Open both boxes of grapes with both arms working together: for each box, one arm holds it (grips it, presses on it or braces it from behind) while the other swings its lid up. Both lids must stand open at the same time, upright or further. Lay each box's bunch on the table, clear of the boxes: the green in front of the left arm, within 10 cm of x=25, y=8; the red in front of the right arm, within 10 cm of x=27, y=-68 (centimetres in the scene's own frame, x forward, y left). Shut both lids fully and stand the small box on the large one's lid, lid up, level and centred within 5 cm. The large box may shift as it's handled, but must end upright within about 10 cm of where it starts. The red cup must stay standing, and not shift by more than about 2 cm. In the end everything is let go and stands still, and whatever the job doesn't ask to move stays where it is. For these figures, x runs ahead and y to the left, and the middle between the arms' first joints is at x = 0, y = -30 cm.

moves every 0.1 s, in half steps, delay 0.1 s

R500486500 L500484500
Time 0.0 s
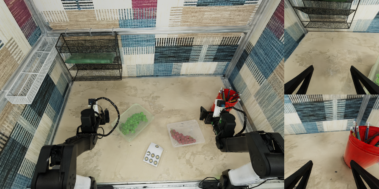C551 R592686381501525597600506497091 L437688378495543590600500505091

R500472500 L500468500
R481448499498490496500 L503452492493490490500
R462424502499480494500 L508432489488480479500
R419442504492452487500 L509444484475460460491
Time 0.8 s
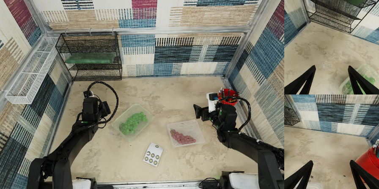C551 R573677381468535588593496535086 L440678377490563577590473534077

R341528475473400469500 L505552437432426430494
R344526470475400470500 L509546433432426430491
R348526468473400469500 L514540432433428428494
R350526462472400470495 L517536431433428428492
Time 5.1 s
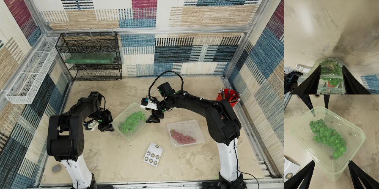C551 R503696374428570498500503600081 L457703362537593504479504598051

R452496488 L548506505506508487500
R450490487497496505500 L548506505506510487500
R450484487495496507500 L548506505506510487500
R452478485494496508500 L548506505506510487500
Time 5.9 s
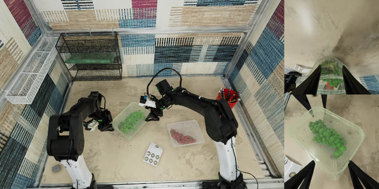C551 R502694375431572496502508600079 L456703362536593505478504597051

R450462484494494513500 L549504503508512486500
R447460485495494514500 L549504503506512485500
R447462485495494514506 L550504502506512485500
R448464483494494515500 L550504502506512485500
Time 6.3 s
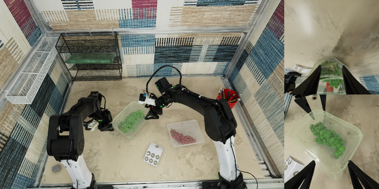C551 R502691376432573495503510599078 L456703362536593505477503597051

R448464483494492515500 L550504502506512485500
R448466483494492515500 L550504502506514485500
R448466483494492515506 L550504502506514485500
R448466483493492517500 L550504502506514485500
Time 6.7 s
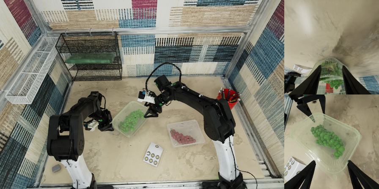C551 R501688377432573494505513599076 L456704363536593505477503597051

R467474484495492514500 L536504498505514486500
R489480485496492512500 L521502495505514489500
R512486486496492509514 L506502492505514489500
R534486490497492508511 L491502491505512489500
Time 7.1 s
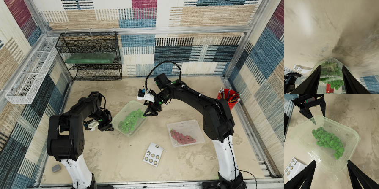C551 R500686377431572493504514599077 L456704363536593505478503598051

R546486494497494505506 L491504491504510491500
R556488498 L491506491502506497500
R556486498492508501500 L501508488501506498500
R550484492483518503500 L504508488500506500500
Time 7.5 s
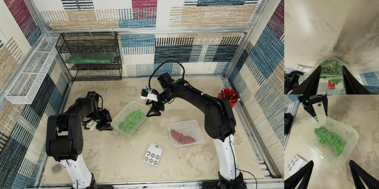C551 R506687378429570490502517599086 L455703363540591507481501598051

R539478486468538507500 L504508488500506500500
R528470488455554512500 L503508490
R522466496446570513500 L503506492
R517466504442576515500
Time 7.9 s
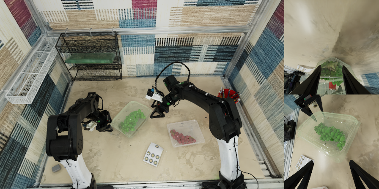C551 R510688375427568489517533593086 L455704362540592505482502598051

R517468507440582516500
R517470510438584518500 L499498504
R516468512438584518500
R517466514440586519500
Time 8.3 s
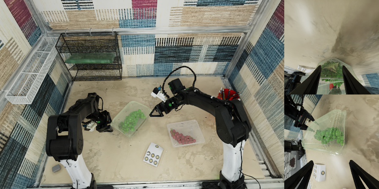C551 R513688374422563498549562561086 L455704362540591505483502599051

R517466517441586517500
R520470517440586516500
R521472522445582512500
R523476523450580511500
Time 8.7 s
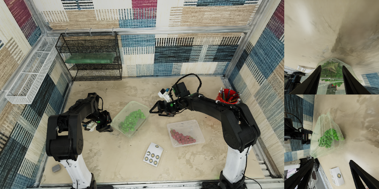C551 R515688374421560507560577522086 L455704362540591506483501599051

R521478522463566508500
R519478518474552506500
R516478519488536504500
R514480515498524503500
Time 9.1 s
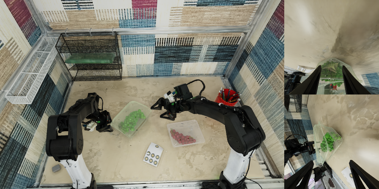C551 R517687375422561515560579487086 L455704362540591506483501599051

R514482512503516502500
R512484511507512500500
R512482511507510500500
R512482511510510500500
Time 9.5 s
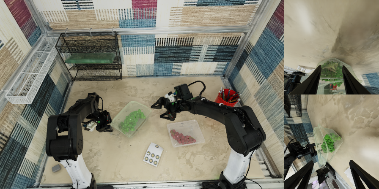C551 R517687376423561517558579481086 L455704362540591506483501599051

R510482510507508500500
R505488506507504500500
R504496505
R502504501
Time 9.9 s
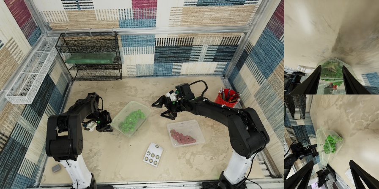C551 R518684377423560522557580483086 L455704362540591506483501599051

R501504498
hold
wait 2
R495500514498492499500 L501500498500496500500
R491498530498484499500 L503498500500494500500
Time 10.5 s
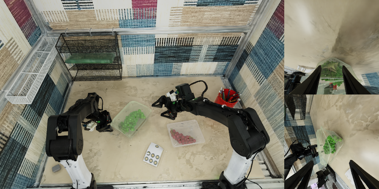C551 R518685377423560522558580483086 L455704362540591506483501599051

R471512538500476500500 L504498501500486500500
R452532537497472500500 L507498505500480500500
R448548507494476498500 L508498503500480500500
R450544491491484499500 L507498505500482500500
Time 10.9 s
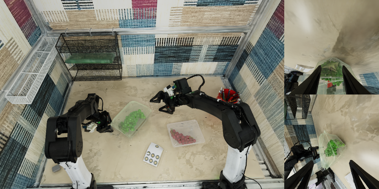C551 R515685385422560518559580488086 L456704361540591508477502597051

R452526481494488501500 L507500507502488501500
R455510488496492502500 L510502510502492501500
R457506494 L506502509
R458506500 L503502507
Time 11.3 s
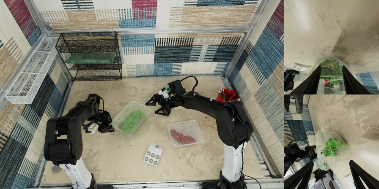C551 R509688382422561513560580490086 L457703361540591510472502596051

R459502503 L501502506
R460500504 L500502503
R458488500 L500502503
R456480496 L500502503
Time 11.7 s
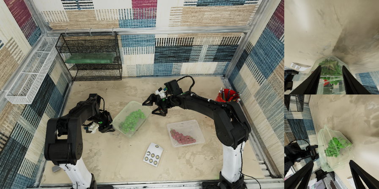C551 R504686381421560512559580491086 L457703362540591511471501596051

R462476498
R471478499
R479482502 L485500497
R478482499496502499500 L472498495
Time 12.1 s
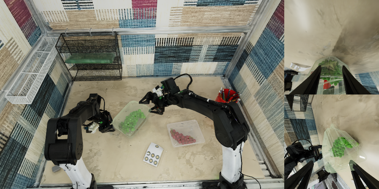C551 R501682381421560513559580491086 L457703362539591511471501596051

R480490498 L455476488
R482496497 L442456481
R484496498 L458436470504516508500
R487496501 L477424464510532517500
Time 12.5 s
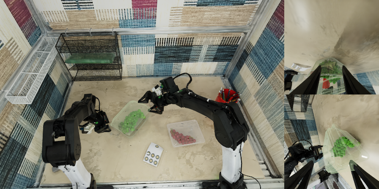C551 R500680381421560513559580489086 L450700360538592512469500595051

R487496501 L495440462518554530495
R487496501 L503464461523570543495
R488498499 L506488460526578550495
R491506499 L504504456527582556500
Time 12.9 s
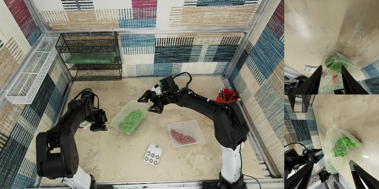C551 R499679381421560514559580490086 L451691356529595515494486599046

R497512498 L499508460529582560500
R498514499 L498504469533582560500
R502510501 L496502478538582561500
R502504501 L497500483539582559500
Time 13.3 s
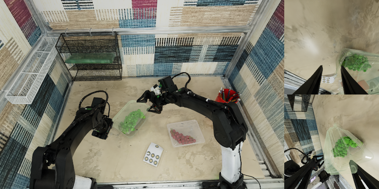C551 R498680381421560513559580489086 L455693345509597521544477587045

L498498489540582561494
L500496493540582561494
L504494498542580562494
L507492500542580562500
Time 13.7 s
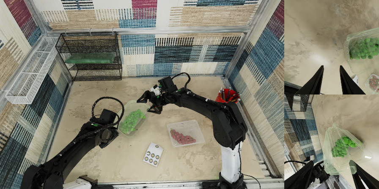C551 R498680381421560513559580489086 L457694339499594535578479559039

L510490503542578562500
L514488505541576563500
L518486506536572570500
L523484506533568578500
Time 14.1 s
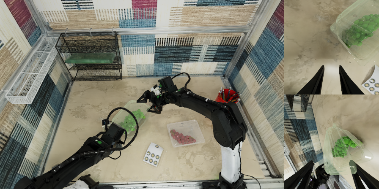C551 R498680381421560513559580489086 L461696335494585552598496517037

L524484507530562582495
L521486508530558585495
L521488508530556585500
L524486507530556585500
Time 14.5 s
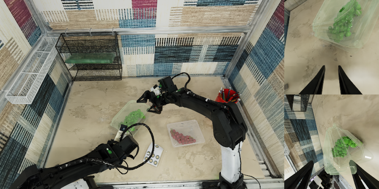C551 R498680381421560513559580489086 L467696333487574566593533481032

L529484508530558585500
L533482509531558584500
L536482508531558584500
L540482509531558584500
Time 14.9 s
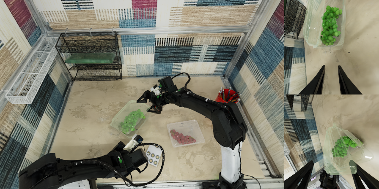C551 R498680381421560512559580489086 L473696332485561578562567459032

L541482507529556580495
L541482507527552573495
L533482509523540558500
L526482509520528544500
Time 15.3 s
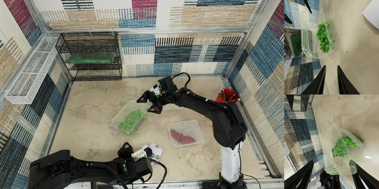C551 R498680381421560512559580489086 L479696331491548587519587454028

L516484509515516528500
L509486509513508516500
L503490510510502510500
L501492508508500506500
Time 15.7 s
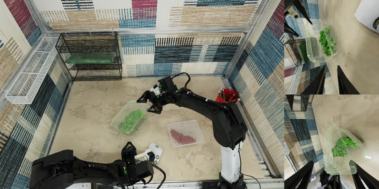C551 R498680381421560512559580489086 L482695331495543590502590457028

L500492507507498505500
L500494507507498505500
L498496506505498503500
L499496504
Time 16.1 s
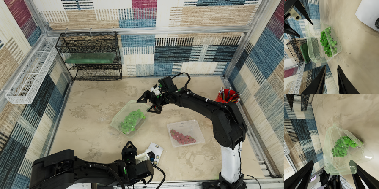C551 R498680381421560512559580489086 L482694332494541591501591459028

L500496503
hold
hold
hold
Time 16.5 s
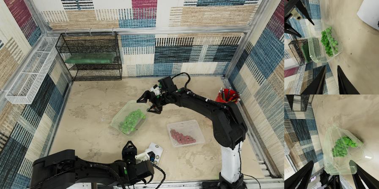C551 R498680381421560512559580489086 L482694332494540592500592460028

L502512511498498499500
L502524521498496499500
L502536538498494499500
L504540550
L510528551
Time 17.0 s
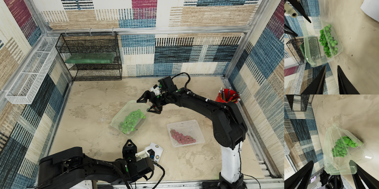C551 R498680381421560512559580489086 L480698337487539591499592460028

L517514549499504492500
L524502532500508490495
L523500516500508490495
L521500505499508492492
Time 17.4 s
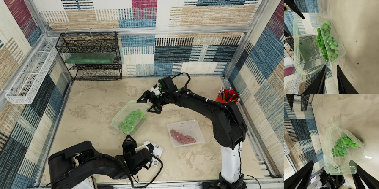C551 R498680381421560512559580489086 L480700343487538591501592461024

L514504500496508495492
L511506498495506497492
L508508499495506497492
L506506499498504496493
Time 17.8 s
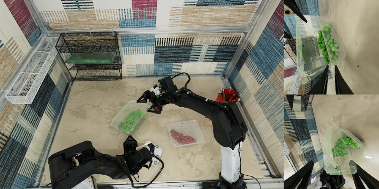C551 R498680381421560512559580489086 L482700343489539591501592461012

L504504501498502496495
L503500500500500497495
L503500500498500499495
L503500500498500499495
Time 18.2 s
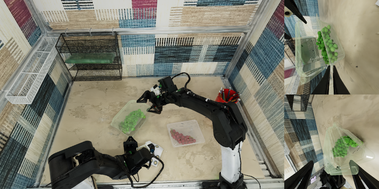C551 R498680381421560512559580489086 L482700343490540591502592460007

L503500500499500502506
hold
hold
hold
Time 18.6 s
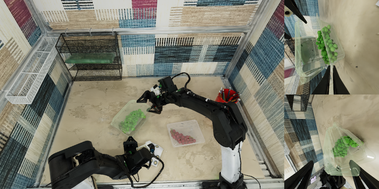C551 R498680381421560512559580489086 L482700343490540591503592460007

hold
hold
hold
hold
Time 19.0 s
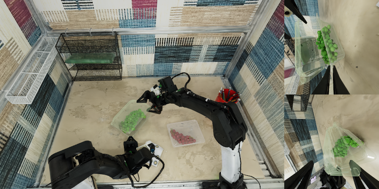C551 R498680381421560512559580489086 L482700343490540591503592460007

hold
R485488504
R470476511500504500500
R461458517500512503500
R457454516499520504500
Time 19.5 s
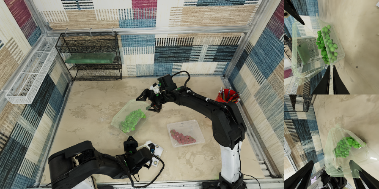C551 R495675383420559514558581490086 L482700343490540591503592460007

R451454517499528509500
R448450525499536512500
R441442539503542517500
R434436551508546520500
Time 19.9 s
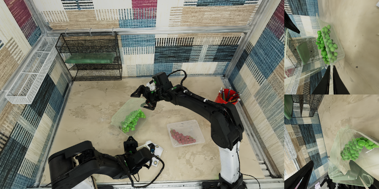C551 R488669384421557523554582483086 L482700343490540591503592460007

R425440567508548523500
R418452577508550523500
R424472576509550521500
R434484569509552521500
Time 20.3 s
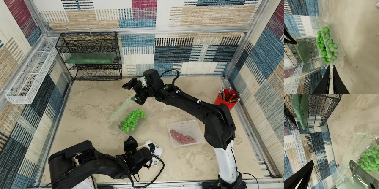C551 R475661392422547541542588479086 L482700343490540591502592460007

R448494559511548520500
R455492556512544521500
R460492553512534521500
R464492548513524519500
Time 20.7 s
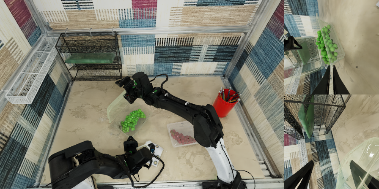C551 R468662398427542554534591476086 L482700343490540591502592460007

R471494541512516518500
R474494533513512516500
R482492522510510514500
R488488516506508512500
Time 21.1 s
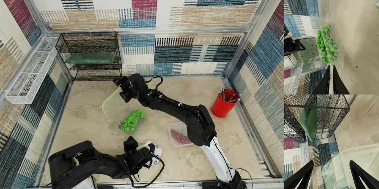C551 R464664403428535560528593478086 L482700343490540591502592460007

R504484501506508509500 L498500499500500500529
R519482491504506508500 L500500500500500500529
R551486473504506505500 L500500500501500496517
R581474455502506504500 L502496501502500494500
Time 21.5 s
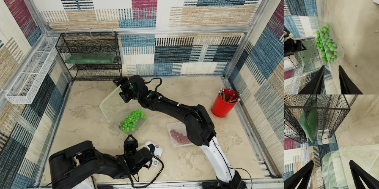C551 R464667402428535560528594478086 L482701343489541591500591459035

R617452456500506490493 L504494488502500494500
R638440465497506476493 L506492475502500494500
R659470473490504456490 L515484459499498487500
R672512468481502440493 L522474449497492480500
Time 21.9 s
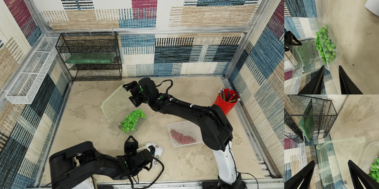C551 R483663396434544560536589474077 L483702339492542590498590457035

R678552457472500429490 L551458463487484459513
R678576447467498422493 L572452478476476441513
R679584441464498420491 L588458487465472428517
R683582439464498420494 L598468483456472420511
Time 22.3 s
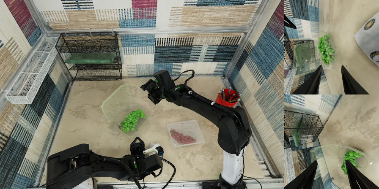C551 R508668392452570553562569464066 L497693336499550586524584452052

R688574440459492434493 L600488480449474420514
R687566441455486446500 L605502477446474420508
R684564442451482458495 L611514478445476419510
R671566435447478465500 L618518479447476416506
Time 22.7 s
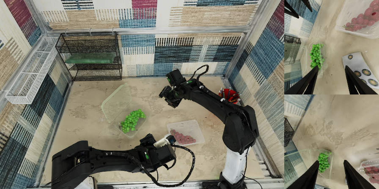C551 R537680388474590535579540454058 L514690334514566574559555440068

R657568430444476468495 L615518483450476418508
R651576428440474470500 L615512486455476419505
R640580435439474472495 L597502491465482431500
R634578439443476474500 L580492495475486445500
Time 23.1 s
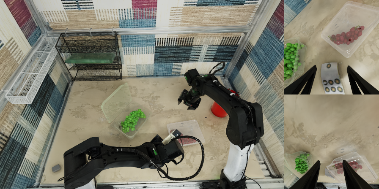C551 R559688383484598513586520453054 L527695332528574561576522439075

R601556444453478479500 L552486500485490462500
R573536449466482483500 L537482504491492474500
R542516461478486487500 L524482507496494482500
R521506471485490490500 L519484508498496486500
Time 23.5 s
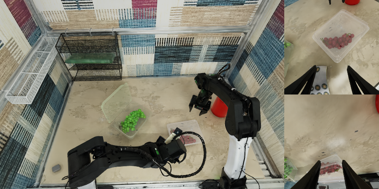C551 R574697379491599493590505457052 L533696330536574557581506441075

R513504478487494491500 L517486507498496489500
R512506479489498492500 L514486508500498490500
R512508479489500492500 L513488506501498491500
R513508478489500492500 L509492504
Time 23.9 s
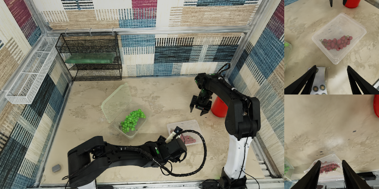C551 R575697378492599492591504460052 L535694331538573556581502442075

R511508481490500493500 L504496501
R508506486492500497500
R504504491
R502502494
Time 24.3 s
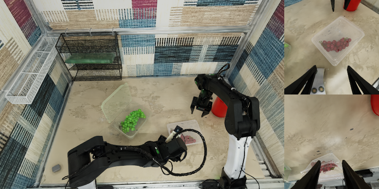C551 R576697376495599488592500460052 L535694331539572557582500443075

R500502497
hold
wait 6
R500512497 L505508506
R500522497 L512516511
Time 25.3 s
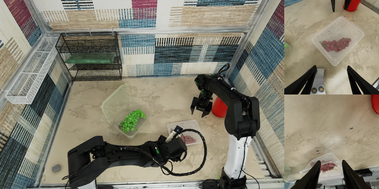C551 R576698376495599487592499460052 L535694331539572557582500443075

R500540497 L525528520
R498552499 L535532527
R491544499 L535524530
R484528498507500500500 L533514526
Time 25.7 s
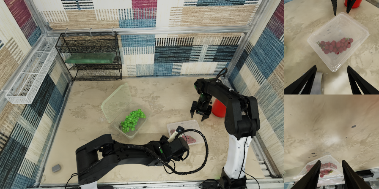C551 R577705372496598483592497460052 L539700335537573557583502444075

R480508503510502500500 L528510520
R476498503510500500500 L524512517
R476490500510502500500 L523514519
R477484498509504501500 L524510522
